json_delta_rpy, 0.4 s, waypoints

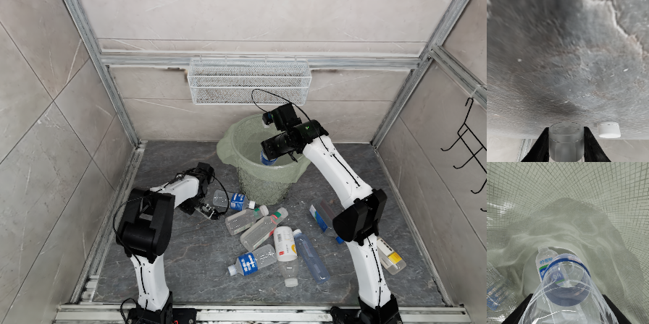R 502 -38 227, 55 21 -81, 46 -88 9, 61. L 384 284 33, 24 38 -89, -90 44 -6, 29. Camera -115 74 874, 65 -1 -76, 0 -100 1

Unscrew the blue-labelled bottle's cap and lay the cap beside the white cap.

{"right": {"position": {"x": 3.1, "y": 2.0, "z": -19.0}, "rotation": {"roll": -1.3, "pitch": 1.3, "yaw": -1.1}, "grip": 0.23}, "left": {"position": {"x": -11.0, "y": 2.7, "z": -7.7}, "rotation": {"roll": 3.2, "pitch": 3.7, "yaw": -1.2}, "grip": 0.00}}
